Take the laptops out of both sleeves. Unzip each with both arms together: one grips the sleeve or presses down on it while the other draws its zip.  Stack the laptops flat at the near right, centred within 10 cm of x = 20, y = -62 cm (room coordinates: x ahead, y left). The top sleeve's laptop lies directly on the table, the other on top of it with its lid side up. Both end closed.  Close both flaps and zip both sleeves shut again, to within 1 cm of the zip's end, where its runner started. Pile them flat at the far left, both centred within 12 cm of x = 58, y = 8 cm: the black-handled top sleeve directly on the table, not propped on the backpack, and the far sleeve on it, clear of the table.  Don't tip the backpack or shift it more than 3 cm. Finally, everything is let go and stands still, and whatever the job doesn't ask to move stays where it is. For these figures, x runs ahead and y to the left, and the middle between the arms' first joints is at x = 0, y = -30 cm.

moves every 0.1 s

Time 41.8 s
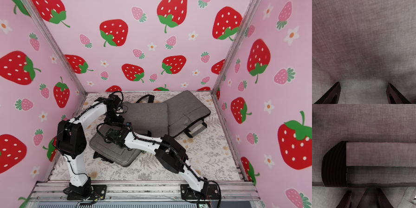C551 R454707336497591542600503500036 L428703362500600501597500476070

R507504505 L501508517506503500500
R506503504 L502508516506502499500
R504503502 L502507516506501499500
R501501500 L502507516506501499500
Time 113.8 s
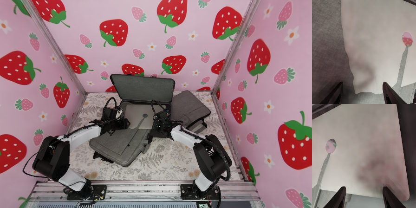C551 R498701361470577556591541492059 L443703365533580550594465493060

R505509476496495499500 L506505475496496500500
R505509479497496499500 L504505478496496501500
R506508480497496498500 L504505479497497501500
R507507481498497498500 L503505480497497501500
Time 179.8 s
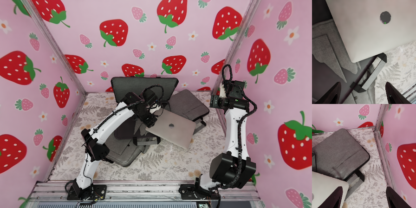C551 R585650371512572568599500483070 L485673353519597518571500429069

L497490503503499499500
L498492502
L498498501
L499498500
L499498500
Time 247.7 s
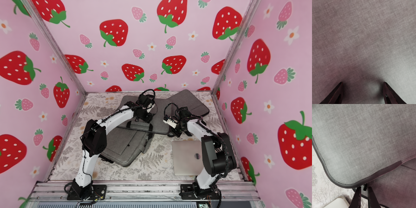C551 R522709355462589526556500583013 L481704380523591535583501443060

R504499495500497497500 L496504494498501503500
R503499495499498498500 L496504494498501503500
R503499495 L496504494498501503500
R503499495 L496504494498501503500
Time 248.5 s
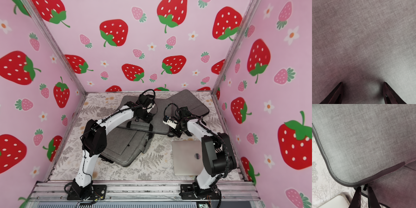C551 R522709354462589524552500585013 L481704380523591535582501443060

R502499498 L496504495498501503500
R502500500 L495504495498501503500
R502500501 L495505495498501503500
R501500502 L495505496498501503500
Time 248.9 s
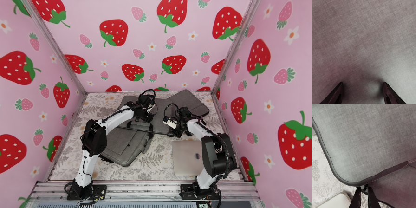C551 R522709353462590523552500585013 L481704380524591535582500443060

R501500502 L494505496498501503500
R501500502 L494505496498501503500
R501500502 L494504496499501503500
R501500503 L494505496498501503500
R501500503 L494505496498501504500
R501500503 L494505496499501504500
R501500502 L494503496499501504530
R501500503 L495502497498501504530
R500500503 L489508497499499505517
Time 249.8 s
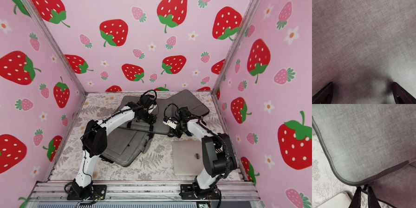C551 R522709353462590523553501585013 L484704378527591533580498441088

R500500502 L481514500500498505500
R500500502 L481514500500498505500
L481513500499497506500
R500500498501503500500 L481513500498497506500
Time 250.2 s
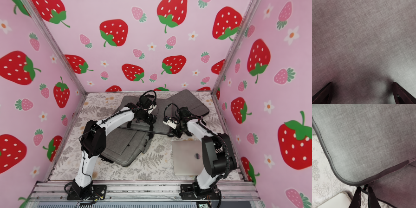C551 R522709353463590523553501585013 L484704378528590534580498440089

R498500495501505499500 L481513500498497506500
R497500492501509499500 L481513500498497507500
R496500491500513499500 L481513500497497507500
R495500492500517500500 L481513500497497507500
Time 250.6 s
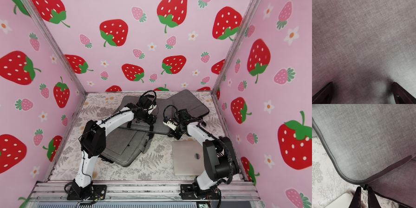C551 R522709351465590527561500579013 L484704378528589535580498440089

R493501491500520500500 L480513500497497507500
R494501493500516500500 L480513500497497507500
R493501493499516501500 L480513501498497507500
R493501494499516501500 L480513501498497507500
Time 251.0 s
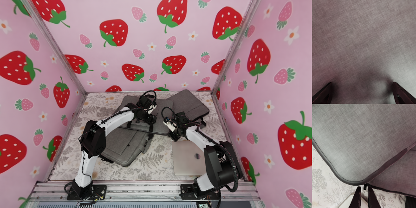C551 R521709349471590533574499568013 L484704377529590534580497440089

R492501493499515501500 L480513501498497507500
R490501492499516501500 L480513501498497507500
R489501492498517502500 L480513501498497507500
R490501493499514502500 L480513502498497507500
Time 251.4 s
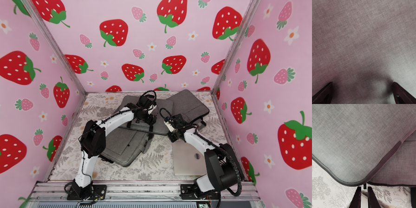C551 R520709348478590537584499554013 L484704377529590534580497440089

R492501495499509502500 L481513502498497507500
R493502496499504502500 L480513502498497507500
R493501497 L480513502498497507500
R493501497 L480513502498497507500
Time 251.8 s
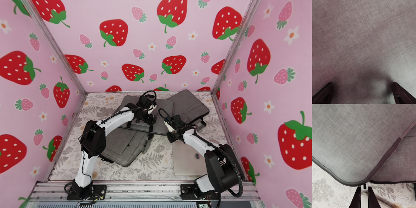C551 R520709348479590538587500549013 L484704377529590534580497440089

R493501497 L481513502498497507500
R493501497 L481513502498497507500
R494501498 L481513502498497507500
R496501498 L480513502498497507500
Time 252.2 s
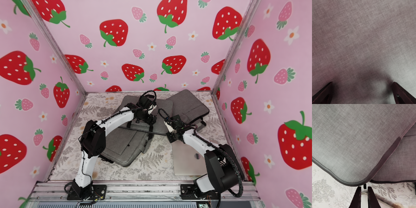C551 R519709347479590538588500548013 L484704377529590534580497440089

R496501499 L480513502498497507500
R496501499 L481513502498497507500
R497501499 L481513502498497507500
R497501500 L480513502498496507500
R497501500 L481513502498497507500
R497501500 L481513502498497507500
R497501500 L480513502498496507500
R497501500 L480513502498496507500
R497501500 L481513502498497507500
R497501500 L481513502498497507500
R498500500 L481513502498497507500
L481513502498497507500
L481513502498496507500
L481513502498496507500
L481513502498497507500
L481513502498497507500
R500500500500500500500 L500500500500500500500
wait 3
L496506498
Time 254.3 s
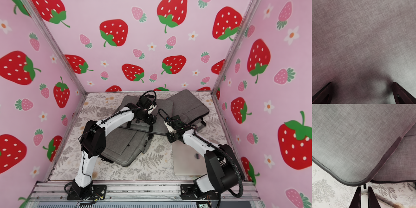C551 R519709347479590538588500548013 L484704377528590534580498440089

L494512496
L494512496
L494512496
R497500498500504500500 L494511496498499503500
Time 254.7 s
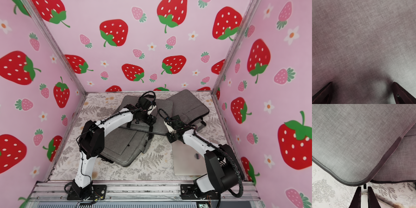C551 R519709347479590538588500548013 L484704377530588536580498440089

R495501495500508501500 L494512496498499503500
R492501493500514501500 L494512496497500503500
R491500493500518501500 L494512495497500503500
R491500496500523501500 L494512494497500503500
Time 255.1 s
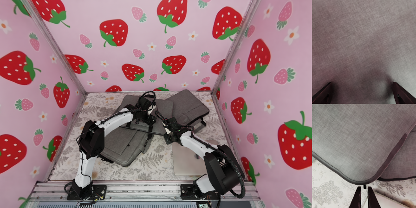C551 R515709345482590540591500541013 L484704378530588537580498440089

R492500498500526501500 L494512494496500503500
R494500502499531501500 L494511494496500503500
R495500505499534501500 L495511493496500502500
R498500508499535500500 L495511492495500503500
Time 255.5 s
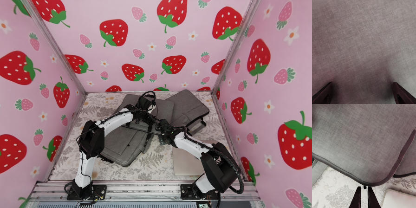C551 R508709343487590541597503524013 L484704378530588538580499440089

R502500509500534499500 L495512492495500503500
R507500509501531498500 L495512492495500503500
R509500509501528498500 L495511492495500503500
R509500508500526498500 L495512492495500503500
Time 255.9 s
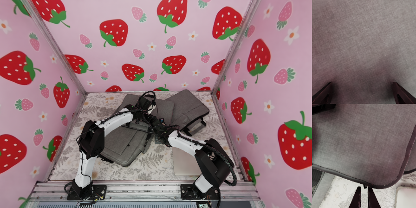C551 R504709343494590542600504506013 L484704378530588538580499440089

R509500508500525497500 L495511492495500503500
R508500508501524497500 L495511492495500503500
R509500508501521497500 L495512492495500503500
R512500507502517497500 L495512492495500503500
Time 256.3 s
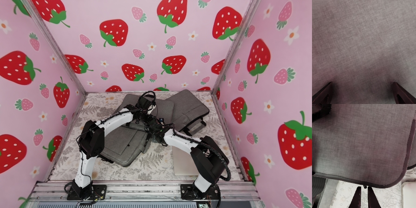C551 R502709344499591542600504494013 L484704378530588538580499440089

R514500507502514497500 L495511492495500503500
R514500507502512497500 L495511492495500503500
R514500507502511497500 L495511492495500503500
R514500507502510497500 L495511492495500503500
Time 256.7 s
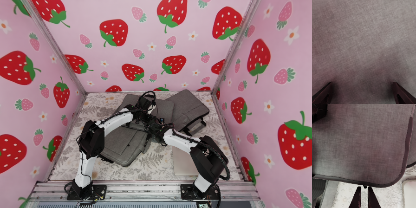C551 R502709344500591542599505490013 L484704378530588538580499440089

R513500507502509496500 L495511492495500503500
R513501506501507496500 L495511492495500503500
R511500505501504496500 L495511492495500503500
R509500504501502497500 L495512492495500503500
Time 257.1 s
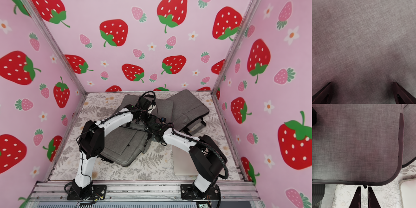C551 R504709345504591542599503483012 L484704378530588538580499440089

R506500502 L495511492495500503500
R503501501 L495512492495500503500
R502501500 L495511492495500503500
L495511492495500502500
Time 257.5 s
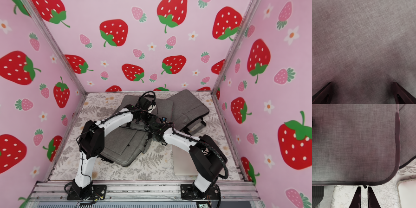C551 R505709346505590543598502482012 L484704378530588538580499440089

L495511492495500502500
L495511492495500503500
L495511492495500503500
L495511492495500503500
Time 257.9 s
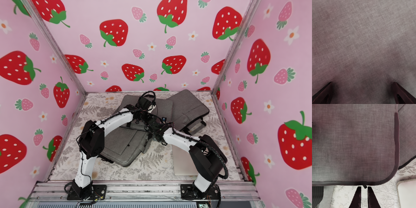C551 R505709346506590543598502482012 L484704378530588538580499440089

L496497494497500502460
L497482497498500501460
L503468496499501499478
L499469503497496500500
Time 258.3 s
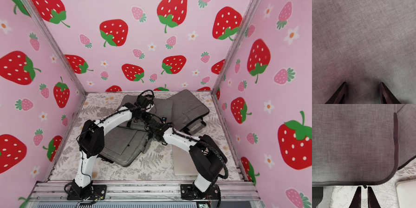C551 R506708346507590543598501483012 L479704379524591535582500443050

R499501498 L490470515496489501500
R499501498 L480471522499487500500
R499501498 L468471524501486500500
R499501498 L459471524502487500500
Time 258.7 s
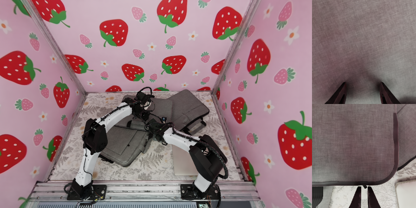C551 R506708346507590544599501483012 L472703381517595527588498453050

R498501498 L458471525503488500500
R498501497 L460471525505490499500
R499501497 L463471525506492499500
R499501497 L463471524507493499500
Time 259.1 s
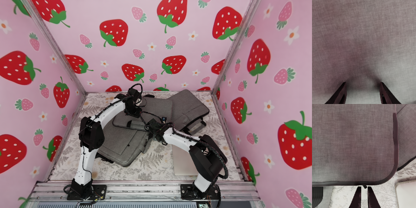C551 R506708346507590544599501483012 L458703385511597524593498464050

R498501497 L460471524507494500500
R499501497 L460472524507495500500
R498501497 L458472524507496501500
R498501498 L458472524508497501500
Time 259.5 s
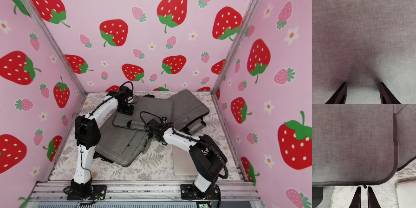C551 R506708346507589544598501483012 L443703388507598520596498474050

R498501498 L460472525508498501500
R498501498 L476478522510500500500
R498501498 L490484520511502500500
R498501498 L502489517511504500500
